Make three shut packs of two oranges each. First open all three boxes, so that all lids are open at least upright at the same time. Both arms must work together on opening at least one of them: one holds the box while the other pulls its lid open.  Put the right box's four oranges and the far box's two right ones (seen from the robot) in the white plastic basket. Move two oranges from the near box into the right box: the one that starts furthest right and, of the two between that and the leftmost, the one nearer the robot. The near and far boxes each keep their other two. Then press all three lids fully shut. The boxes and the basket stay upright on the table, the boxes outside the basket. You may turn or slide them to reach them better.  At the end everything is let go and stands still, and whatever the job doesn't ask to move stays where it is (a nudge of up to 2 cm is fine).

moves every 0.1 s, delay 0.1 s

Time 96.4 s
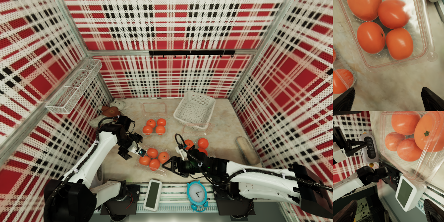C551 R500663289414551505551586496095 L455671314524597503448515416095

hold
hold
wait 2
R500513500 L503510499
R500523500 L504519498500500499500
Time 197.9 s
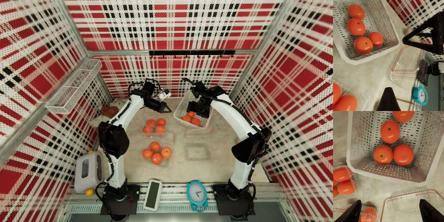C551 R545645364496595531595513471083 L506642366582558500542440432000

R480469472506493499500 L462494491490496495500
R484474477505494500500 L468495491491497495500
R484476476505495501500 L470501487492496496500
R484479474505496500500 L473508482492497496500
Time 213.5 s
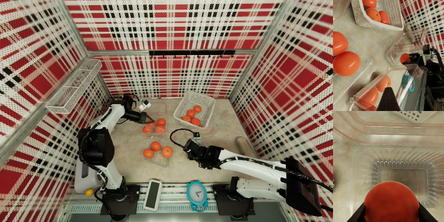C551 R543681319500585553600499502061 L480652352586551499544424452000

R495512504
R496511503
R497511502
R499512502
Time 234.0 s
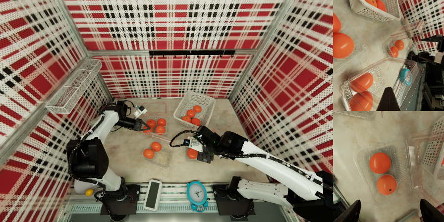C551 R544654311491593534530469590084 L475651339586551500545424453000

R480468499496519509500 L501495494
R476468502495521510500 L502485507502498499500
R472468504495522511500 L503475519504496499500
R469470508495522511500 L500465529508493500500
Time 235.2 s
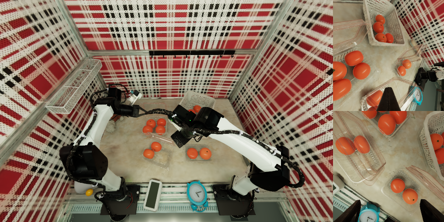C551 R517637322485594530577492563084 L472633357581552526556439444000

R482500521496517508500 L488470536520494508500
R482503522496518508500 L487474540518495508500
R482503523497518509500 L486477543518495509500
R481506524497518509500 L485483546518497509500
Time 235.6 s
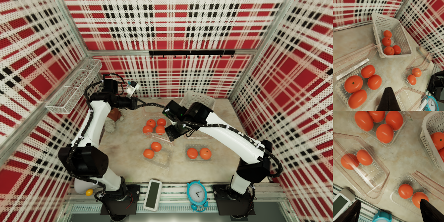C551 R511638328485594530587499549084 L469623367577551539563454437000

R480509526497518509500 L485486547518499510500
R479509529498518510500 L486486549519500511500
R478513531498518510500 L487495549519502511500
R479515531498518510500 L488504547518504511500
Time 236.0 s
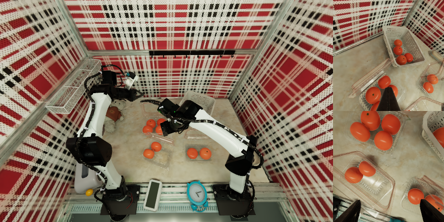C551 R505644336485595528595505531084 L465618383572551548566471431000

R479517531499518510500 L488509547517505511500
R484509524500513509500 L490507535514504509500
R485511524500513509500 L492514530513505508500
R484514527500514509500 L494519526512506508500
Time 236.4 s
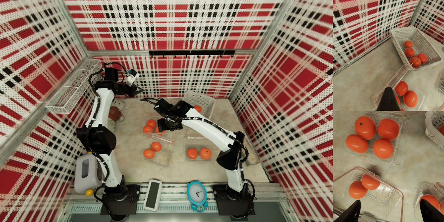C551 R501651342485595528598511517085 L462623394570551549565483426000

R482521532500516510500 L495524532514508508500
R485518527500513508500 L496520528512506506500
R486520527500513508500 L497525524510506505500
R486522527501513508500 L498526521510507504500
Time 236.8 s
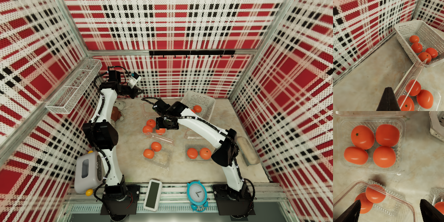C551 R497658348484595528599515505085 L461631400570553548561491421000

R485528531500515508500 L499532522510508503500
R489525526500512507500 L500530518507507502500
R490528525500512506500 L500534515504506501500
R491523524500511506500 L502531511502506500500
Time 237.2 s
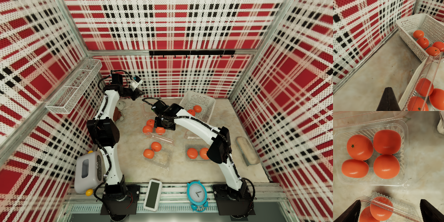C551 R494666354484594529598519492085 L460640405571553547557497418000

R491523524501510506500 L502528509502506500500
R492524522500509505500 L502527508501505499500
R493519520501508505500 L502522507502505499500
R495512516501506504500 L501514506502504499500
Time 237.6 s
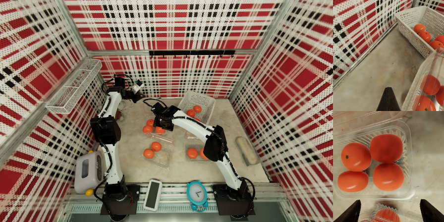C551 R492674358483594530596523483085 L461649407572554543554496416000

R497506512501504503500 L501508500503503499500
R499503510501502502500 L501504496503502499500
R500501509 L501501493503502499500
R500501508 L500492492504501499500
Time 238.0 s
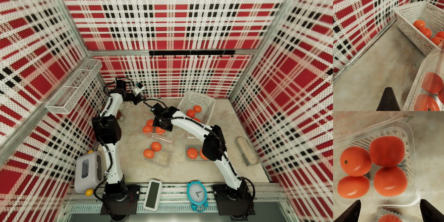C551 R491676359482594531595524480085 L461656406573555540552493415000

R501501508 L500480492508501499500
R500501507 L500474492509501499500
R500501505 L500473494509501499500
R499499502 L501476497508502499500
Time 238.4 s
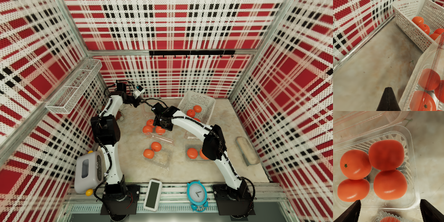C551 R492677361482593531595525479085 L461658403573555540552492415000

R498497501 L501481498507502499500
R498496501 L501484498506502499500
R498497500 L501484498506501499500
L501484498506501499500
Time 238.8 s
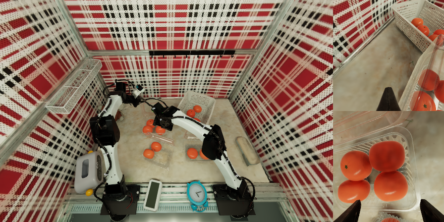C551 R491676362482593531594526479085 L461656403573555541552494415000

L501484499506501499500
L501482500506501499500
L501486500504501499500
L500493500
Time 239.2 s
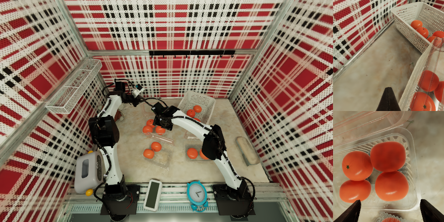C551 R491676362481593532594526479085 L461653403574553542551497414000

hold
L500503501
L500503501
L500503501
L500503501
L500503501
L500503501
L500503501
L500503500
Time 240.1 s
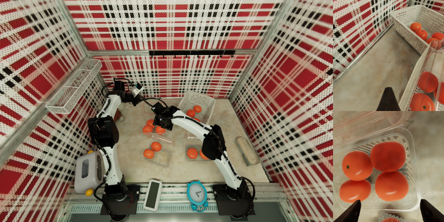C551 R491676362481593532594526479085 L461651403574551543551498414000

L500504500
L500505500
L500504500
L500504500
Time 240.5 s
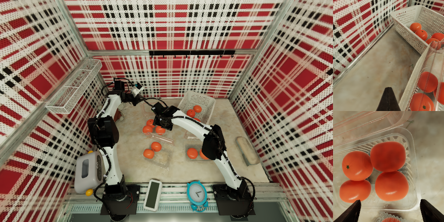C551 R491676362481593532594526479085 L461651403574551543551498414000

L500504500
L500504501
L500503501
R497513500499495500500 L500504501
R493526501500490500500 L500503500
R490532501500491501500
R488530503500494501500
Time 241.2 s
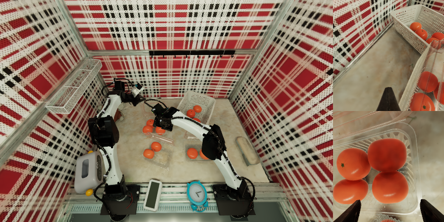C551 R491680361481594530596524483085 L461652403574552542551497414000

R487524505501497503500
R487525505501498503500
R489531502
R491536500
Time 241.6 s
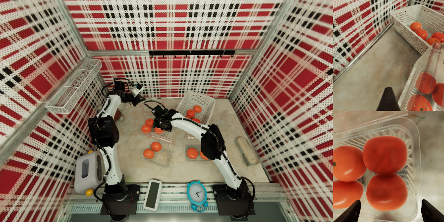C551 R489683363478592533595527487085 L461652403574552542551497414000

R493535498496500499494
R495535495495500498494
R497535493494499498487
R497534492494499498487
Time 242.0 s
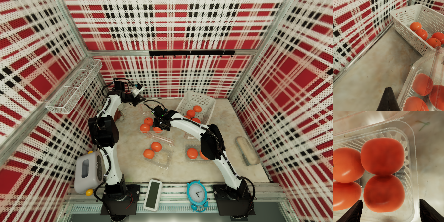C551 R488683365477591536595528488075 L461652403574552542551497414000

R498534491493499498487
R499533490493499497487
R499533490493499497487
R499533490493499497487
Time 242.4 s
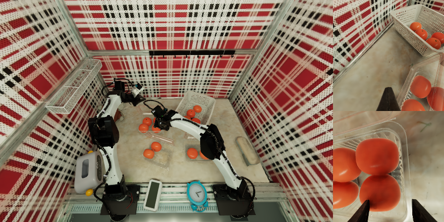C551 R487684365477590536595529488057 L461652403574552542551497414000

R500532490493499497487
R500531489493499497487
R500531489493499497487
R501530489493499497491
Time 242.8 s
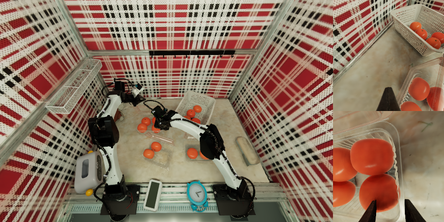C551 R487684366477590536595529488035 L461652403574552542551497414000

R501529489493499497495
R502529488493499496500
R502528488493499496500
R502528488493499496500
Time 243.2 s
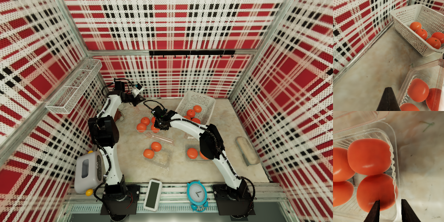C551 R486685366476590536595530488031 L461652403574552542551497414000

R502528488493499496500
R502528488493499496500
R502528488493499496500
R502528488493499496500
R502528488493499496500
R503525488493499496500
R504521488493499496500
R509505487493499496500
R513488487493499496500
R519465486493499497500
R522442489494500498500
R514441496
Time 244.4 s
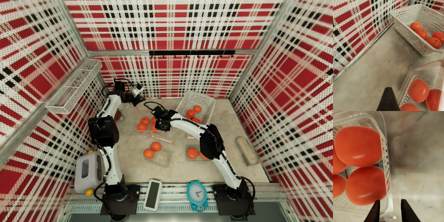C551 R489684362480594529596524487031 L461652403574552542551497414000

R510451501502500502500
R509470498
R506476498
R503474501503500503500
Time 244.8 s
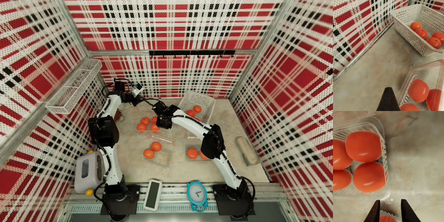C551 R492677361481595526596523487031 L461652403574552542551497414000

R501473503504500504500
R500473504504501504500
R500475504504501504500
R499482504503501503500
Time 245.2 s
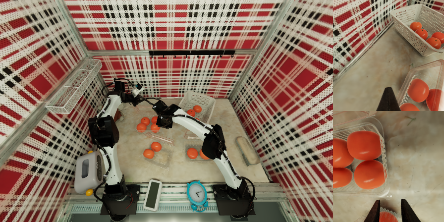C551 R492674361480594527596524487031 L461652403574552542551497414000

R500493502
R500502501
R501506500
R501506500
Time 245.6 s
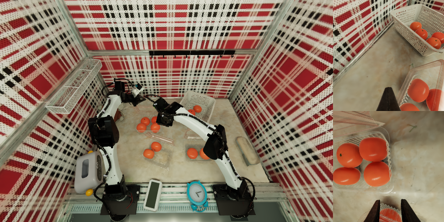C551 R492669362478593529596527488031 L461652403574552542551497414000

R501506500
R500506500
R501506500
R501506500
R501506500
R501506500
R500506500
R500505500
R500504500
R500504500
R500504500
R500504500
R500504500500500499540
R500504500500500499540
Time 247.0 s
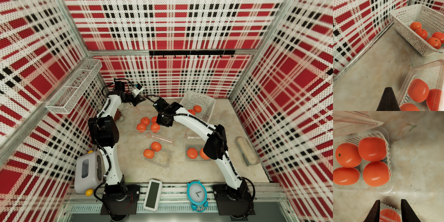C551 R492670361478593529596526487049 L461652403574552542551497414000

R499503501500500500531
R499502501500500500511
R499501500500500500506
hold
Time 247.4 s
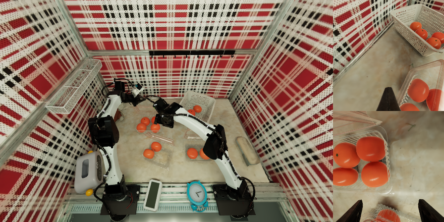C551 R492671361479593529596526487080 L461652403574552542551497414000

hold
R499498500
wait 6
R500498501
hold
hold
hold
hold
hold
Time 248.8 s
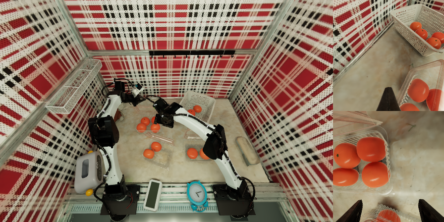C551 R492670362479593529596526487080 L461652403574552542551497414000

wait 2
L500494508
L500488515
L495481516507498506500
L489485511509495510500
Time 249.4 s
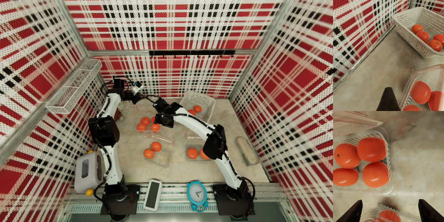C551 R492670362479593529596526487080 L460645407573550546551503414000

L486492506510493515500
L485481506515493518500
L486470508519495520500
L489466509520496522500
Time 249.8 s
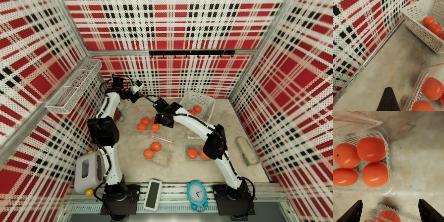C551 R492670362479593529596526487080 L456646408564556552555514418000

L492475509518499524500
L493483510516500525500
L492490510515502526500
L491495509513504527500
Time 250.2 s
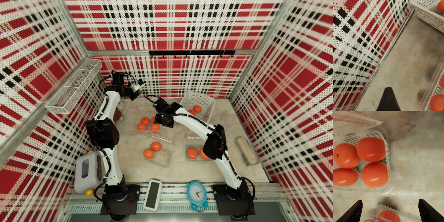C551 R492670362479593529596526487080 L454641410551560562549539422000

L490502507511506527500
L490506508510507527500
L490520507506508522500
L491527507503508517500
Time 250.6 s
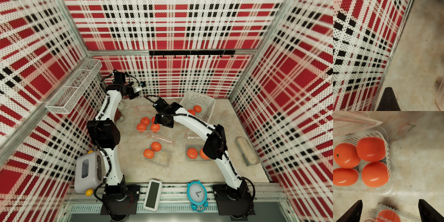C551 R492670362479593529596526487080 L452641412539564566532558425000

L492532507500507513500
L493536507498506510500
L495536507497504507500
L496530501497503505500
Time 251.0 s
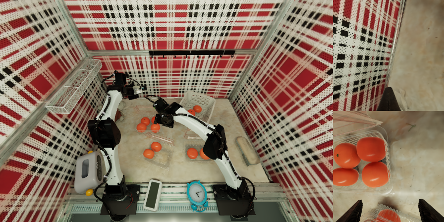C551 R492670362479593529596526487080 L451646413536567565518563425000

L497522498497501503500
L497515496
L497506495
L497499494
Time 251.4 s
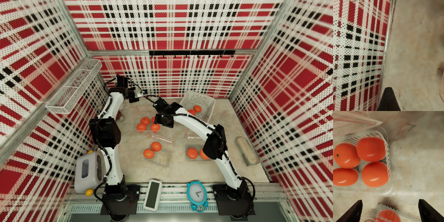C551 R492670362479593529596526487080 L450654411536571560515559421000

L497492493503500500500
L497485496505500500500
L497484499505500500500
L497486501505500500500
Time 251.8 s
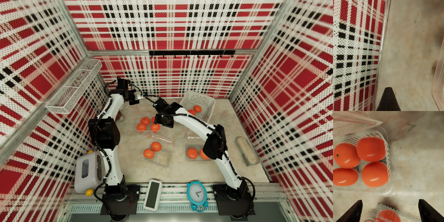C551 R492670362479593529596526487080 L451655408536571560515560421000

L497490501503499500500
L497492500
L497491500
L497491500
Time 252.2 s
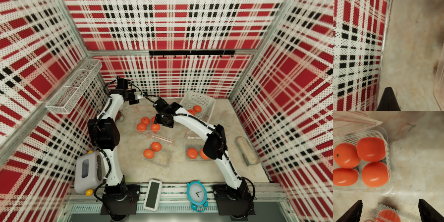C551 R492670362479593529596526487080 L450654409536571561514560422000

L498493501
L499497501
hold
hold
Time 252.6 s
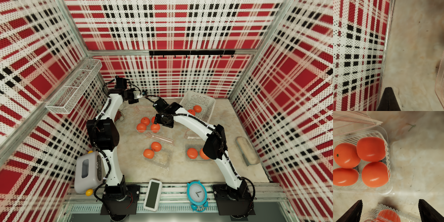C551 R492670362479593529596526487080 L450652409535570563515562423000

hold
R488505507507497501500
R475510515513494501500
R473513518515494501500
R469521516515493500500
R469524515515492500500
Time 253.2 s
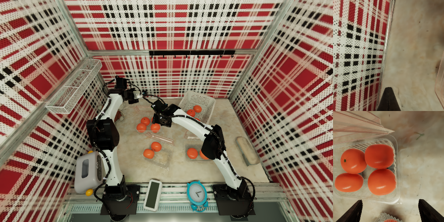C551 R487672365477590537596528492080 L450652409535570563515562423000

R473530513512494500500
R478535509509496500500
R484532506506498500500
R488526504504498500500
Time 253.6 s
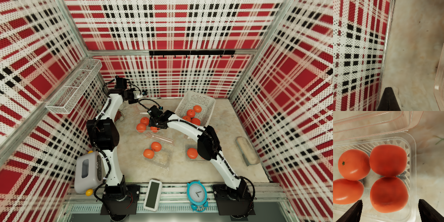C551 R480682368475587543596528499080 L450652409535570563515562423000

R489519503504498501500
R490517502503498501500
R491518500503498501500
R490521499
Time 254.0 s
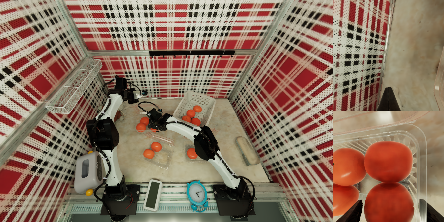C551 R478688369475585545596529499080 L450652409535569563515562423000

R492518498501498500494 L500502500
R494513498501499500494 L500502500
R496507498501499500487 L500502500
R496504498501499500487 L500502500
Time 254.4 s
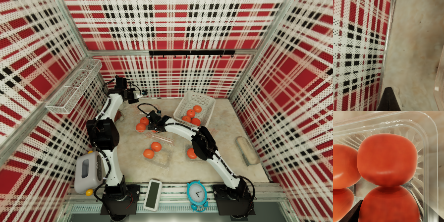C551 R477692369475586545596528500073 L450652409535569563515562423000

R497504498501499500487 L500502500
R497504498501499500487 L500502499
R498501498501499500494 L500502499
R500497498501499499494 L500502499
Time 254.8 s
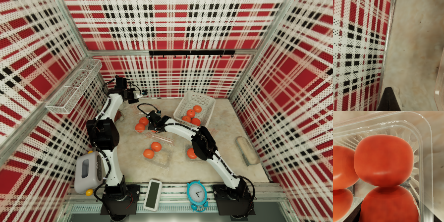C551 R476692369474585546596529500067 L450652409535569563515562423000

R507481498500499499494 L500502499
R512464499500499499504 L500502500
R519442499 L500502500
R525420499 L500502499
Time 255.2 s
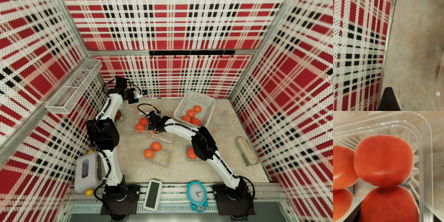C551 R477692368475586545596528501067 L450652409535569563515562423000

R519423500 L500502499
R513433504504500504500 L500502500
R506449504504500505500 L500502500
R500456505505500507500 L500502500
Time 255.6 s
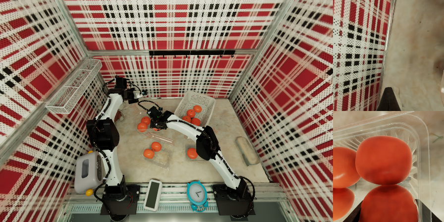C551 R482683367480588542597522500068 L450652409535569563515562423000

R499457506505500507500 L500502499
R498458506506500507500 L500502499
R497459506506500507500 L500502500
R495462507506500508500
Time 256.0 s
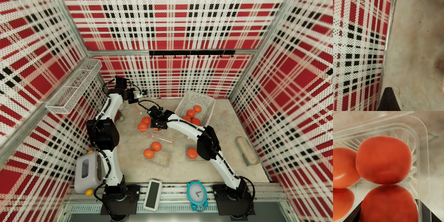C551 R484681366480589541598522500068 L450652409535569563515562423000

R492469508506499508500
R490479506505499506500
R490489505503499505500 L501502499
R490495503502499504500 L501502499
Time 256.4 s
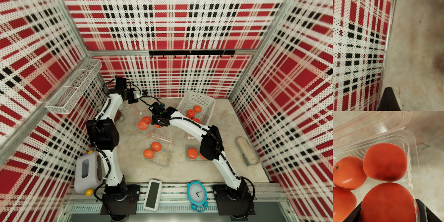C551 R485673368478587544597524500068 L449652409535569563516562423000

R490496503502499504500 L501502499
R490497503502499504500 L501502499
R491497503502499504500 L501502499
R491497503502499503500 L501502499
R492498502502499503500 L501502499
